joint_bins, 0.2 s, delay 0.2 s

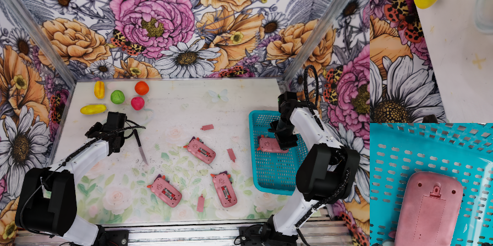R joints -11 113 87 -64 16 72, 356 -420 76, -4 -27 -96, -99 -11 7, 79. L joints -10 100 58 -20 -55 35, 390 371 110, 42 76 -50, -27 -42 -86, 0. Camera 31 6 843, 48 -2 -88, -3 -100 1

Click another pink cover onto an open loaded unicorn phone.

127 126 141 115 126 96 220 128 128 128 128 128 128 0
